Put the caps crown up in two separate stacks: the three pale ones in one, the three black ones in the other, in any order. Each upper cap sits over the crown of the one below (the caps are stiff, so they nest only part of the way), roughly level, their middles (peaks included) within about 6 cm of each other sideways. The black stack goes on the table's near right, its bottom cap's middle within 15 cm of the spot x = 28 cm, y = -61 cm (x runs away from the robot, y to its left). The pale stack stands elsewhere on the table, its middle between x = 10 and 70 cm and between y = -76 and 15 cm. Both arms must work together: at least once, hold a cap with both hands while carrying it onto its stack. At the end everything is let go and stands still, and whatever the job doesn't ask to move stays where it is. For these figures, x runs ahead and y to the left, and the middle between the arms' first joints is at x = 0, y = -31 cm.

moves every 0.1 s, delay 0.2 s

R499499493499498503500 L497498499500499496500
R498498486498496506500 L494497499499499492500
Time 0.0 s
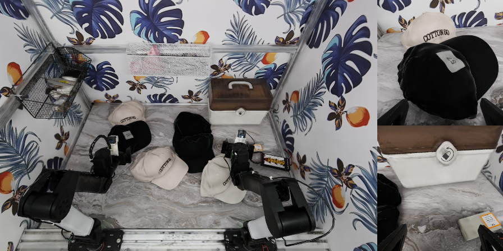C552 R561690382519534592598498480093 L419700382505539592600501494093

R496497470494491514490 L487493497498497482500
R495496457492488521490 L483490496496496474500
R493501446488486527486 L482487495495496467500
R488511439483484530491 L484488496494497463500
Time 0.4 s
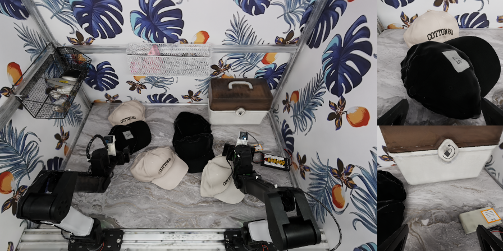C552 R562687375511536593599507486084 L415699381505539592599489499093

R487523435479484533486 L487490498493497460500
R486531432477484535491 L489489499492498459500
R489536433476486538488 L491490500491498459500
R489535434477487540492 L491490501491497459500
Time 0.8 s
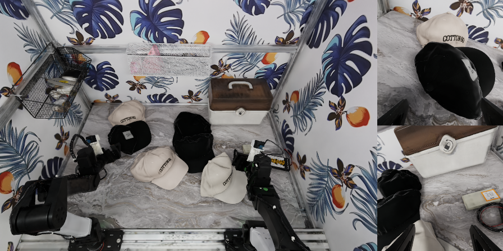C552 R565685358492543590594533493067 L407696380512541590589455508093

R489530441480488540489 L493492502491497459500
R487525446483487539493 L493495503490497458500
R486516454488487536492 L494500506489497458500
R488504463493488532500 L494503507488497458500
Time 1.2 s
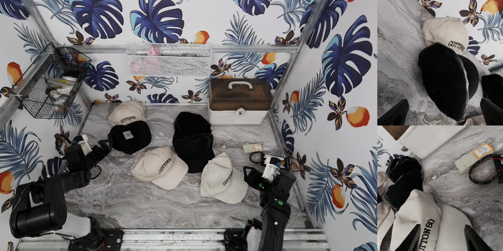C552 R570695340475554580577562482054 L401693381522541589565426518093

R492494470497489528493 L497507512488498461500
R496492473499491525495 L499509516488498463500
R499496476497493525493 L503511517491499471500
R498501478496494526495 L504510515493499478500
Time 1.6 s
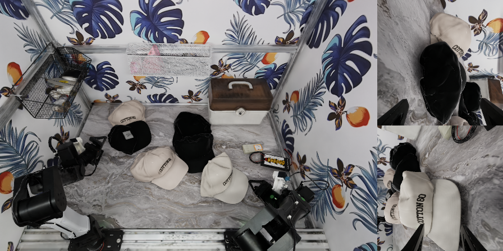C552 R573701331457555572556579474047 L399696384531541586536411529093

R496501485497494521495 L503503511497500487500
R494502490496495516500 L502495509500500493500
R492497494498496509500 L501491507502501496500
R493493496499498507500 L501492505503501498500
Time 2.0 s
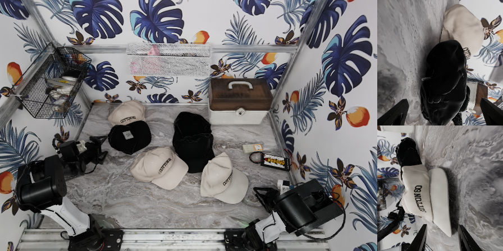C552 R575706325441546567536589470039 L399701387537541583516409538093

R494491497499499506500 L501493505502501499500
R494491497499499506500 L501494505
R494491498498499507500 L501495504
R494491498498500507500 L500498502
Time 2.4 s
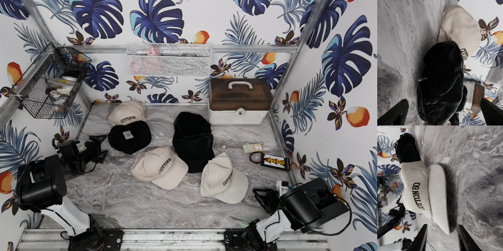C552 R575706325440546566536589471039 L399700387538540583514408538093

R494491498498500506500
R494493498499500505500
R496494498499500504500
R498496499
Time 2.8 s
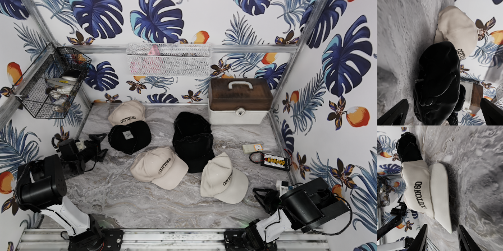C552 R574705324438544565533590471039 L399699388538539584514408536093

R499498500
hold
hold
hold
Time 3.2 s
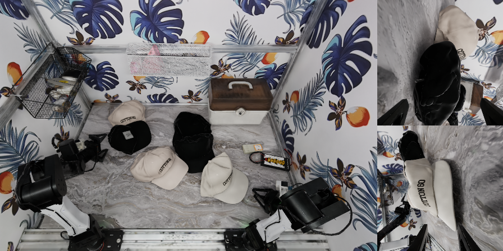C552 R573704324437543565531590470039 L399699388538539584514408537093

R498504502 L501503504
R497508504 L503505508500501500500
R492518508 L507510518
R488526512 L510511526501501500500
R485527518 L512509532
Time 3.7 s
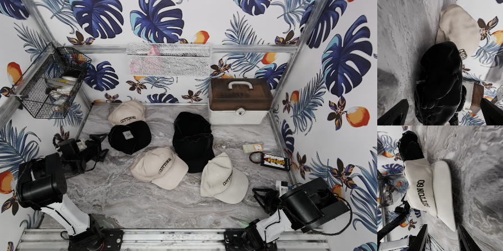C552 R572705325437544564532590470039 L400701390540540583514408537093

R488524522502504499500 L510505534
R490516526503505498500 L508500533502498501500
R492509528504506498500 L507498531502497501500
R497505525504505496500 L504499523501497501500
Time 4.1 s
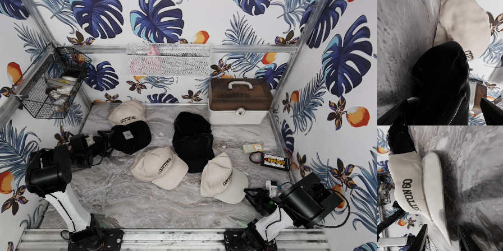C552 R564712328434543561529590468039 L406704400543539581515408536093

R500505521503505497500 L502500517500497501500
R505507514501504497490 L498506508499496501480
R507508509501503497490 L496510502499497501480
R508508505502502497480 L496507499500497500474
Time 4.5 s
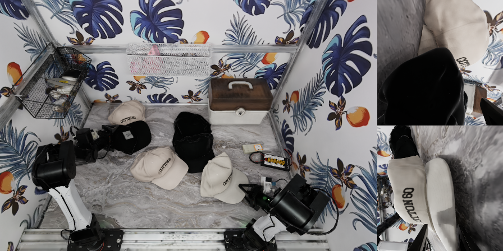C552 R562713333436542564528591469035 L408704407542538582515408535084

R506507501502501498484 L498499500503498499484
R505500501505501501487 L499490502505498498479
R506497499506501502492 L500486502506498497487
R504490499507500504492 L502482503507498496482
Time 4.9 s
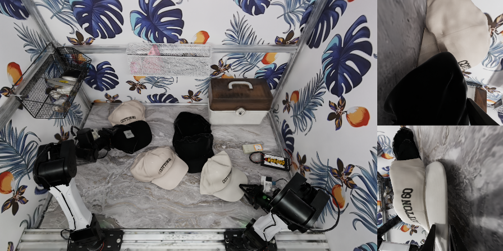C552 R562712334436537567525593473016 L408704408542536583514407533053

R501484499507499506494 L503479503507499496488
R497479499505499504495 L503473504510499495481
R495478498502499502500 L504469504510499494487
R495462497501500501494 L506463506513499494479
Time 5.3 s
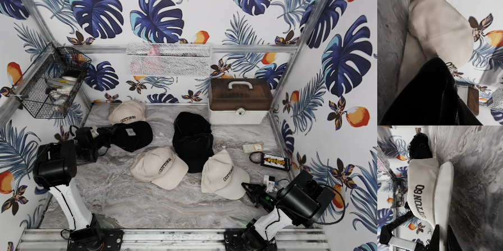C552 R564707335434527570518596481007 L408698410542528586510404526031

R497446498 L506461506513499494486
R502432499500505501500 L505454506511500496482
R506425497500509503500 L501452504508499499487
R512427493498517506500 L505447502507500499488
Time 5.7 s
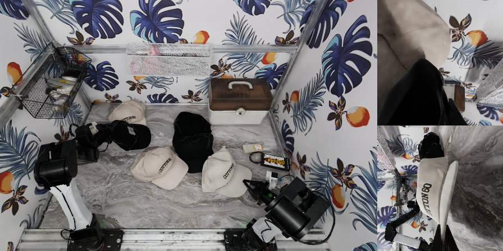C552 R564693336436527571523596484004 L410690412544517588503401517013

R516429492497521509497 L511443499506502499488
R520432491497525510497 L529441492503508497488
R522432492499527509497 L548442485499514496490
R524433493500528509497 L567446477496520495490
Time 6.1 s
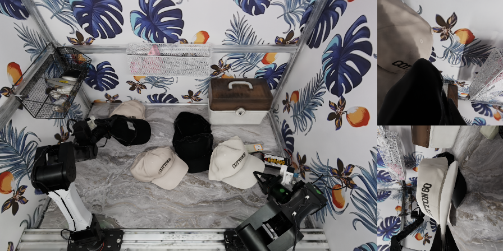C552 R571670333452528583522596480004 L413678413546512588503401513013

R526433493501528508497 L577449471494523495490
R527435494502527507497 L581460465492525496490
R527438495503526506497 L581470461491525497490
R522451497503521505497 L580479456491525498490
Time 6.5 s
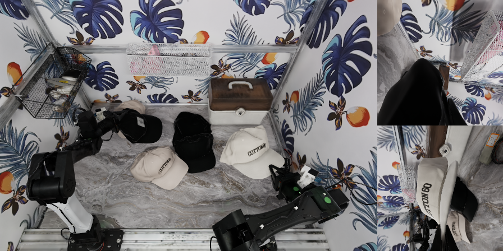C552 R579650330481528594514596474004 L437663407566513574502401515013

R519463498503516503497 L579484453492525499490
R515477500502509501497 L578487450495524500490
R512485501502505499497 L576488449498524501490
R508489501502502496497 L574490447501524502490
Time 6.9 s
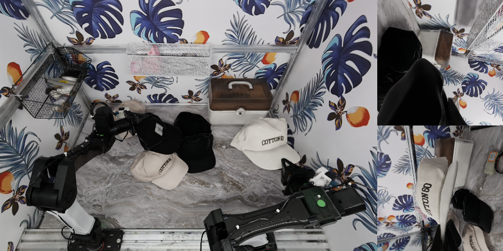C552 R582638328496527596500596473004 L464661393584518551507403524013

R508490502502501494497 L572491447503524503490
R507490502502501493497 L571495446505523503490
R507490502502501492497 L570500447506523503490
R506491501502500492497 L570509448506522504490
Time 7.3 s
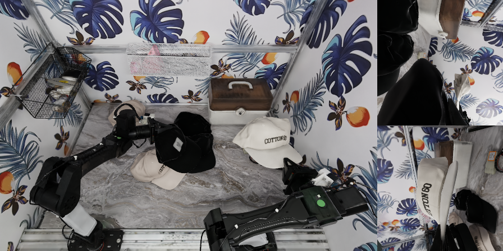C552 R583638328497527596497596473004 L490661376594521526515404522013

R504493501502500493497 L569515451506522504490
R502495501502499495497 L568518451507522504490
R501498501501499497497 L568517451508521503490
L565516453509520502490
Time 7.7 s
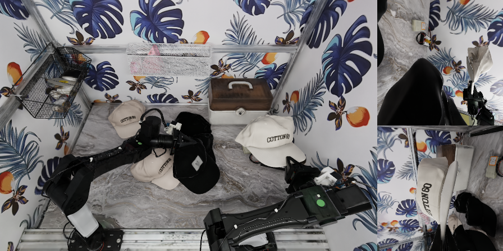C552 R584636329499526596501596474004 L512664360597523504523404514013

L562515454509520501490
L547511466508515501490
L534508476506511500490
L516502488505506500490
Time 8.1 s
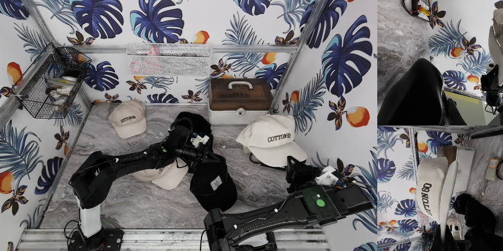C552 R585636329500526597503597474004 L537672341594526479527404501013

L505498498503502499490
L500497501
L499497501
L499497501
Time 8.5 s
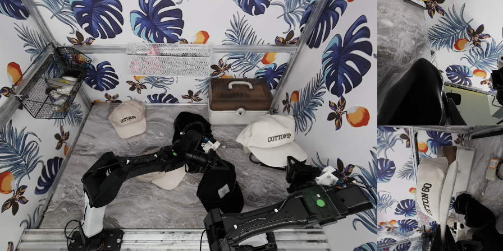C552 R585636329500526597503597474004 L541673337593527475528404498013

L499497501
L499497501
L499497501
L499497501
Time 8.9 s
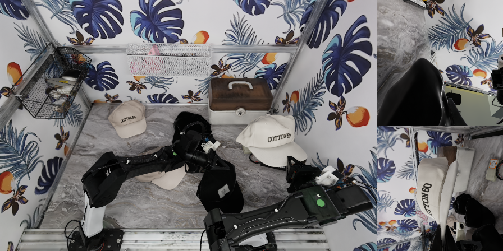C552 R585636329500526597504597474004 L541673337593527475528404497013

L500497501
L500497501
L500497501
L500497501
L500497500
L500497500
L500497500
L500497500
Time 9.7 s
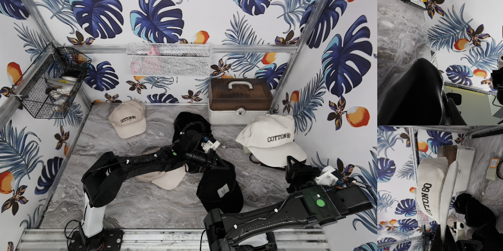C552 R585636329499526597503597474004 L541673338593527475527404496013

L500497500
L500497500
L500497500
L500497500
L500498500
L500498500
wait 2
L505504500
L510510500
L521524500
L530542500
L529557500498500503490
L523562498497499505490
L515547499498498504514
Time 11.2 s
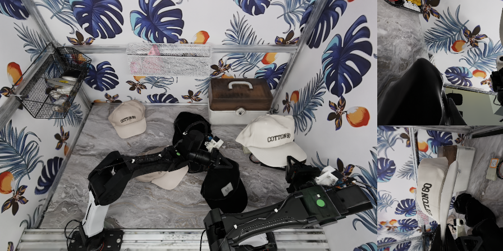C552 R585636329499526597503597474004 L548678339593525475524403494013

L511530502500498502500
L510516503501498502522
L511512503501498503511
L514517509500498506520
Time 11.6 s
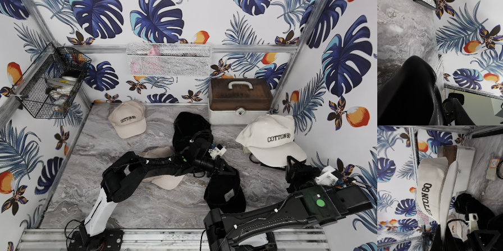C552 R585636329499526597503597474004 L550687339593527475526404494030

L516526514499498509514
L520537524499498512517
L520545531498498514510
L519553531498498517516
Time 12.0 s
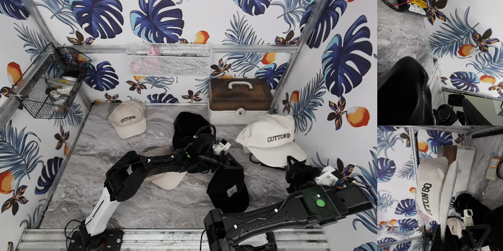C552 R585636329499526597503597474004 L557683343593526475524403491054

L515559530498498520511
L510567521499498523517
L506574511499498525511
L500574501498499524510
